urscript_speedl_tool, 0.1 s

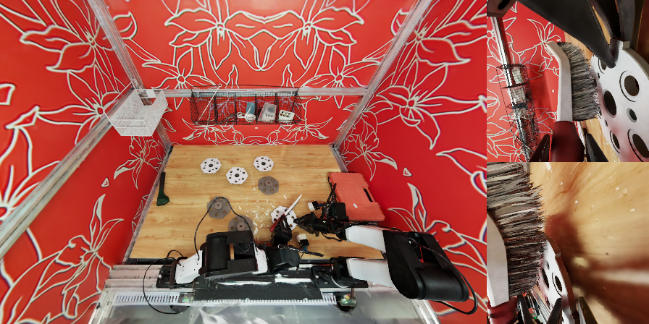R 248 762 269, -76 57 33, 51 82 -24, 15. L 167 713 260, 24 13 96, -15 98 -9, 30. Camera 791, -1 76 64, 100 1 0

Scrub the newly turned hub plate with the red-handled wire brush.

speedl(in_tool([0.001, 0.004, 0.000, 0.00, 0.00, 0.00]), a=5) # right
rq_move(224) # right
speedl(in_tool([-0.019, -0.002, -0.018, 0.03, -0.02, -0.05]), a=5) # left
rq_move(255) # left
